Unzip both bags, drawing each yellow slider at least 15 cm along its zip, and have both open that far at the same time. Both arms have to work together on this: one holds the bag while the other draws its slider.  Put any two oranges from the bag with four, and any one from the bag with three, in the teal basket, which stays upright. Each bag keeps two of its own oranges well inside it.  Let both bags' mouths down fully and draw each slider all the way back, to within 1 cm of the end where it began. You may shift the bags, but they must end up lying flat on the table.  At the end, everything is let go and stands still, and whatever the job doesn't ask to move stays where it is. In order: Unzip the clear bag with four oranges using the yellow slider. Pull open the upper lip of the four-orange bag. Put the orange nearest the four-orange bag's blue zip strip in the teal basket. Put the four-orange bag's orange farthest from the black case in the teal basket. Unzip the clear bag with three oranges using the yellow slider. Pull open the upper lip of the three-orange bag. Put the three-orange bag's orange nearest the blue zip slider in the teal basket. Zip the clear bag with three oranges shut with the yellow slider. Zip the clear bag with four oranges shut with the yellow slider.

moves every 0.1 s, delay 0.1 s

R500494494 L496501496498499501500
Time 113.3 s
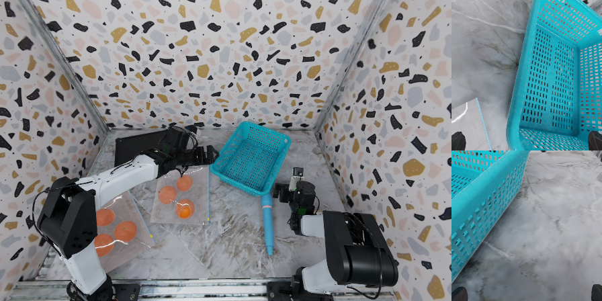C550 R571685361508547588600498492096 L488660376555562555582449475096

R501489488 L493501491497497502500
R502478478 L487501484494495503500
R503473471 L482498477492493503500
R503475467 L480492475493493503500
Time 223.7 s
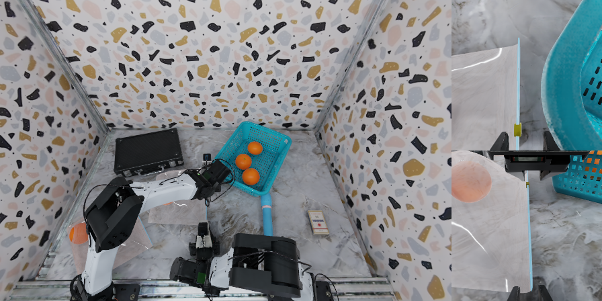C550 R487693319495528596600499505014 L487689365495577563600501507025

R501508502497498499500 L496511504
R501508502497497499500 L495511503
R500508501497497500500 L495510503
R500507500496497500500 L495509502
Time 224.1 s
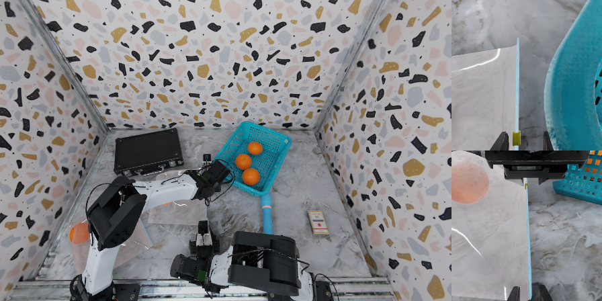C550 R487694321496528596600498505014 L486691365495577563600501507025

R499507499496497500500 L496506502
R500507498497497499500 L496505501
R500506498497498500500 L496505501
R500506498497498500500 L496505501
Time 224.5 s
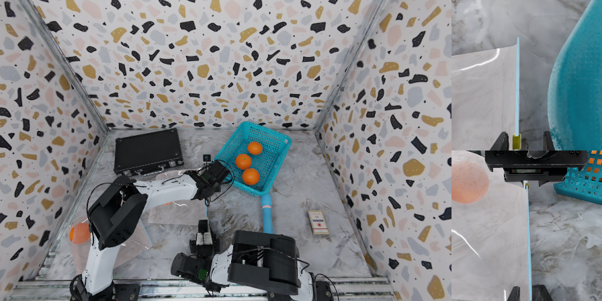C550 R487694321495529596600498505014 L486692366495577563600501507025

R501507497497498500500 L496505501
R501506498497498500500 L496504500
R501504498 L497503500
R500502499
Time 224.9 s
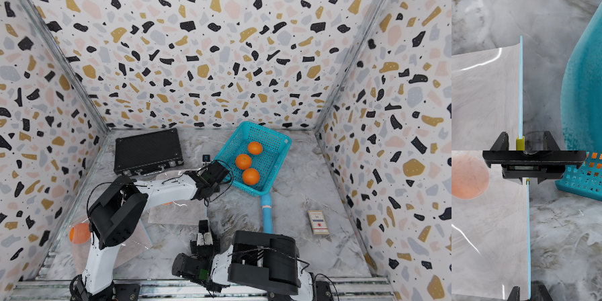C550 R487696320494531595600498507014 L485693366494578563600502507025

hold
hold
hold
hold
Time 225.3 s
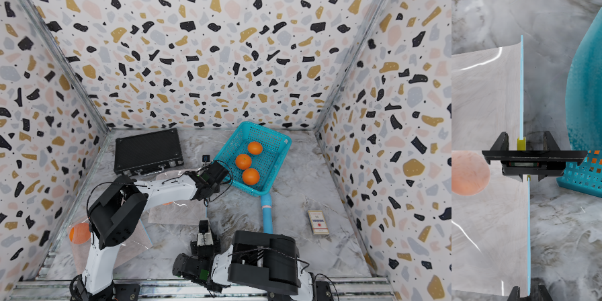C550 R487696320493532595600498507014 L485693366495577563600501507025

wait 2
R500499500500500500495 L500499500500500500495
R500499500500500500495 L500499500500500500495
R500499500500500500495 L500499500500500500492
R500499500500500500495 L500499500500500500492
R500499500500500500495 L500499500500500500492
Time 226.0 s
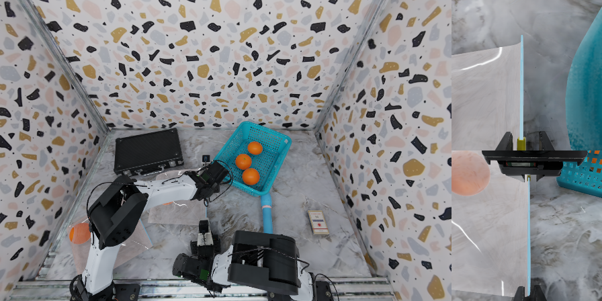C550 R487696320493532595600498507003 L485693366495577563600501507015

L500499500500500500494
L500499499500501500495
L501499499500501500495
R499499499 L502499499500501500495
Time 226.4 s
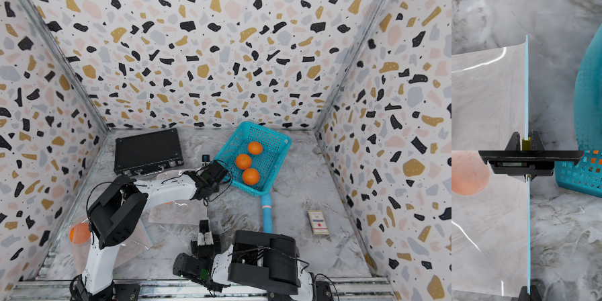C550 R487696320494532595600498507001 L485693366494578563600502507006

R499499499 L502499499500501500495
L502499499
L502499499
L501499500500500500506
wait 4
R499499500 L501499495497500500500
L501499490494500500500
L501500478487500499500
L502501466480500499500
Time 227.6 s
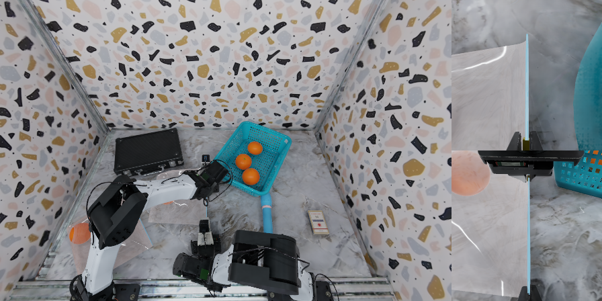C550 R487696320494532595600498507001 L485693365494579561600502506005

L502501455474500498500
L502501447470499498500
L502502442468499498500
L501501439467499498500
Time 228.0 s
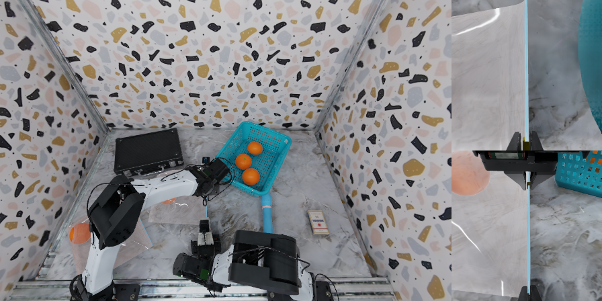C550 R487696320494532595600499507001 L485693356496591542600502506005

L501501438466499498500
L502501436465499498500
R498502500 L501505431463499499500
R499503499 L502507431463498499500
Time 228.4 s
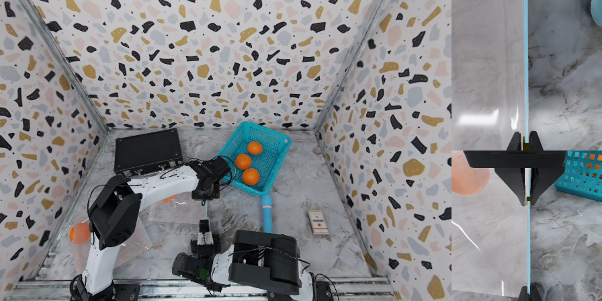C550 R487695321495531595600498506001 L486692344498598518600501505005

R499502499 L502505446470498500500
L502503453476499500500
L503502458481499500500
L503502460483499500500
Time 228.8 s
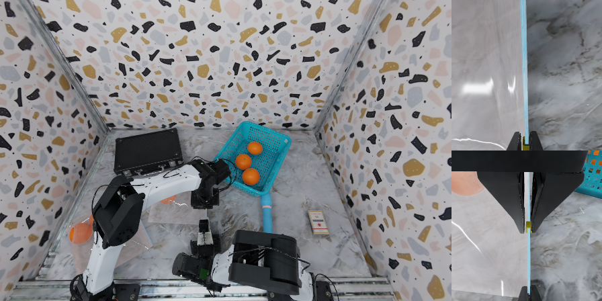C550 R487696320494532595600498507001 L486693334499600499600501506005

L502502464485499500500
L502502467487499500500
L502502471489499500500
L502502472490499500500
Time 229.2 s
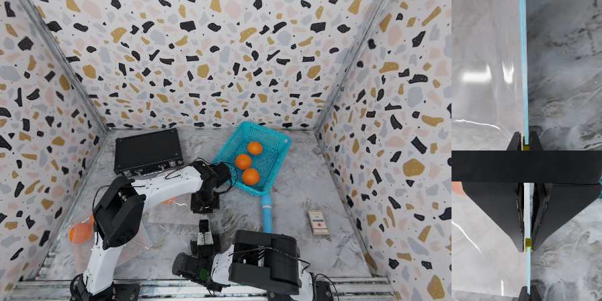C550 R487696320494532595600498507001 L487693329499600492600502506005

L502502473491499499500
L502502473492499499500
L502502474492499499500
L502502479494499500500
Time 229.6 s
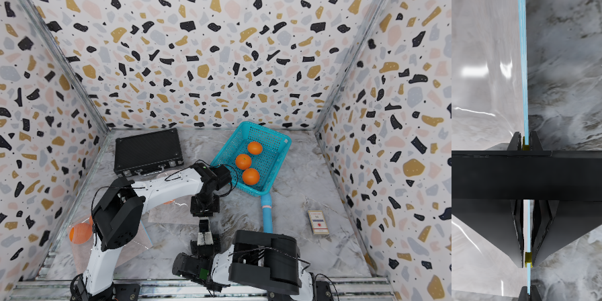C550 R487696320494532595600498507001 L487693325499599489600502506005

L502502483494499500500
L501502485495499500500
L501502485495499500500
L501502485495499500500
L501502486495499500500
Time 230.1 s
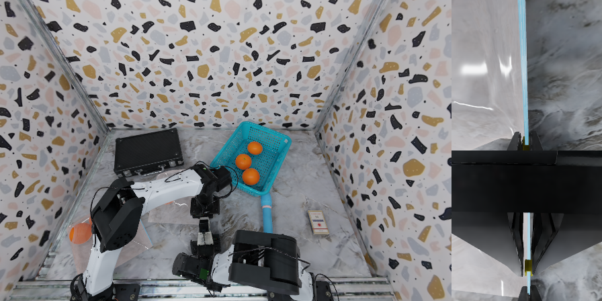C550 R487696320494532595600498507001 L487693324499599488600502506005

L501502487495499500500
L501501488495499500500
L501501488495499500527
L501501488495499500527
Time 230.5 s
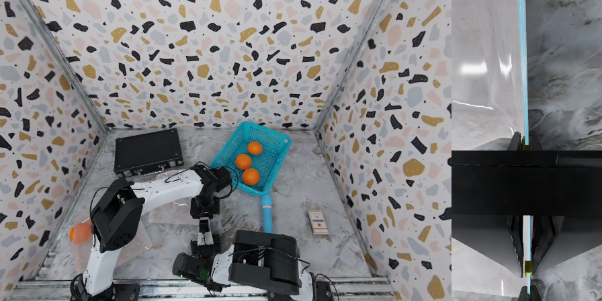C550 R487696320494532595600498507001 L488694323500599487600501506016

L500500492497499501516
L495499503
L495499505
L495499505
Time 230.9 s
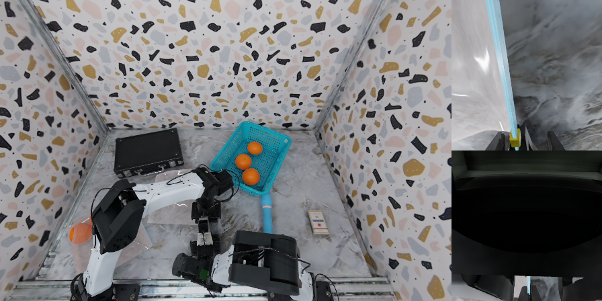C550 R487695320493531595600498508001 L489694319500599483600501506031

L496494506
L496489508
R500501500500501500513 L497475513
R501501500500501500513 L498464518
